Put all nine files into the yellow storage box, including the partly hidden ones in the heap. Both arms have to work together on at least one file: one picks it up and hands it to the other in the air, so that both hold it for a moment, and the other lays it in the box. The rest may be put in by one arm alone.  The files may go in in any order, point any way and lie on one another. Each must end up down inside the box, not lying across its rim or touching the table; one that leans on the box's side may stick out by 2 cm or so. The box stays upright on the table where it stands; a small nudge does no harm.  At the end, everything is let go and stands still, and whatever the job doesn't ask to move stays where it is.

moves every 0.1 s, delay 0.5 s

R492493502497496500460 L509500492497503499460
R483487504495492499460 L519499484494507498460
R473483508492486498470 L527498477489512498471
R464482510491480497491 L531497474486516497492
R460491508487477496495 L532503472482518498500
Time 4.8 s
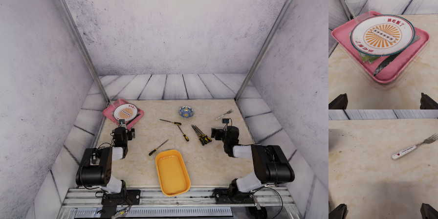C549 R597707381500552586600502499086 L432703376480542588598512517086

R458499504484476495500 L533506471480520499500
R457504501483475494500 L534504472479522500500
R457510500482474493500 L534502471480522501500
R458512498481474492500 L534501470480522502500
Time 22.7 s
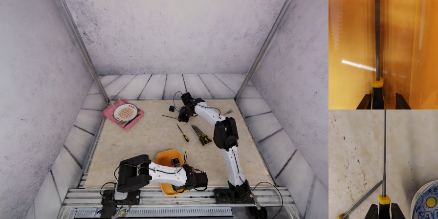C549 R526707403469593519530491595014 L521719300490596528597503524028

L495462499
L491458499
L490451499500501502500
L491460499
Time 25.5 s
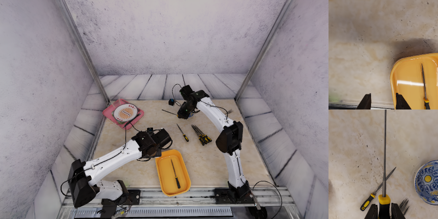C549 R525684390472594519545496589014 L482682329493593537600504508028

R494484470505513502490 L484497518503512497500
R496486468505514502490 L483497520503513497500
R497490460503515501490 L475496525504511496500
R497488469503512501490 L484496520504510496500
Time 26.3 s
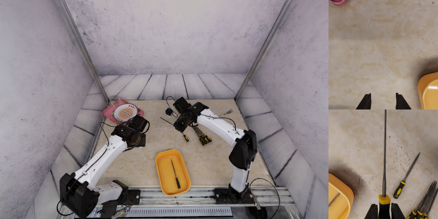C549 R520682367476594522560496580014 L462681342496592539600505500028

R499489470504513502490 L497492520506508497500
R502491469503515501490 L498491518506507496500
R503493461503516501490 L495490519505505496500
R503493468503513500490 L497491517505504496500
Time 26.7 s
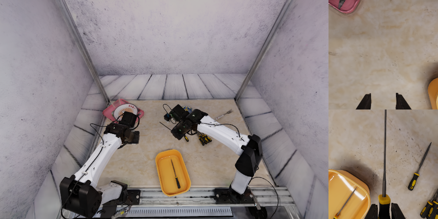C549 R517682355477594524567497574014 L454680346498592539600504496028

R505493468503514500490 L503492514505504497500
R506494468503516500490 L506494510505504497500
R506494462503517500490 L506494509505503496500
R507494469503513500490 L506494509505503496500
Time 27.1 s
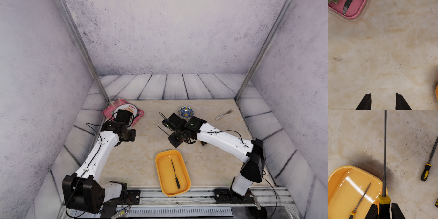C549 R514681344478594526573498568014 L449680349500592539600504492028

R509494471503515500490 L506494509505503496500
R509494470503516500490 L505494508505502497500
R508494464504517499490 L503495506504501498500
R507493471504513500490 L502496504
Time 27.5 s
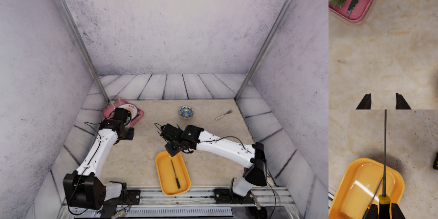C549 R511681332480594527579499561014 L448680351500592539600504491028

R507500476504515500490 L501497501
R506510479505516500490
R504517475505517500490
R505531477505516499490
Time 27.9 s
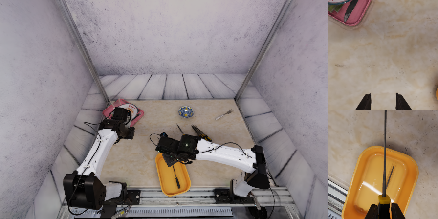C549 R509681320482594528585500553014 L449679352503591542599502489028

R506541486504517499490
R506544495505518500490
R503530500506514501490
R501529503506509502490
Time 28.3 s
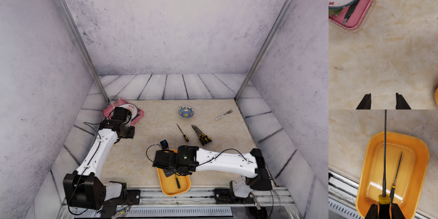C549 R508682309483594529590503544014 L449679353504590543599501489028

R501532504506506502490
R503538505506504501490
R503529505506503500490
R501524505507502501490
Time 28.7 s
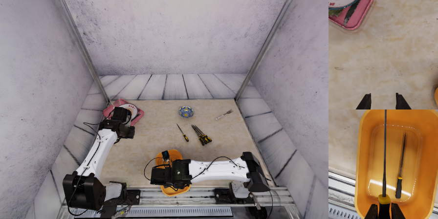C549 R510694301490595530595500532014 L449678353504590544599501489028

R500519505507501502490
R503520505507501501490
R504520505506501499490
R504515505506501499490
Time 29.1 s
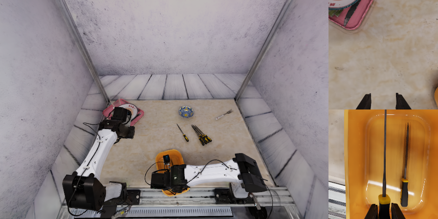C549 R510705301491595530596501527014 L449678353504590544599501489028

R505512505506501499490
R507510505506501499490
R508510505506501498490
R508511505506500498490
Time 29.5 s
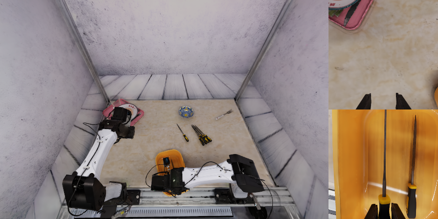C549 R509712301489595531597503526014 L449678353504590544599501489028

R508511505506500498490
R509510505506500497490
R508506505506500497490
R509504505506501497490
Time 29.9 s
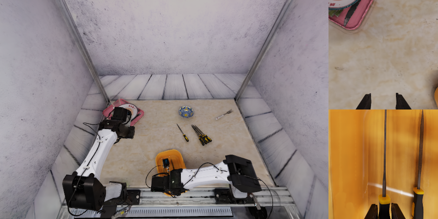C549 R508716301488594531597504526014 L449678353504590544599501489028

R509502505506501497490
R510501505506500497490
R510502505506500497490
R510501505506500497490
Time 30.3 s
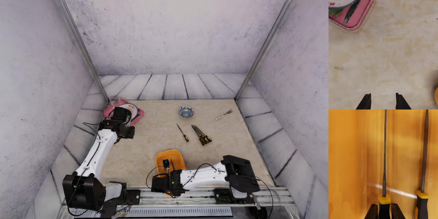C549 R508719301488594531597504526014 L449678353504590543599501489028

R509501504505500498490
R505499503504501499490
R503498502
R501497502
R500497501
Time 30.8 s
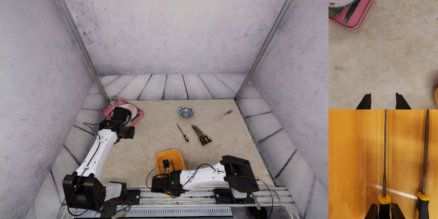C549 R508720301489594532597503526014 L449678353504590543599501489028

R500498500
R499498500
R499498499
R499498500
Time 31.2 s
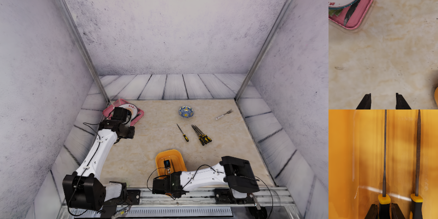C549 R510720302490593536597500526014 L449678353504590543599501489028

R499498500
R499498499
R499498499
R499498500
R499498500
R499498499499499500516
R499498499499499500516
R500499500499500500514
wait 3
R499486499
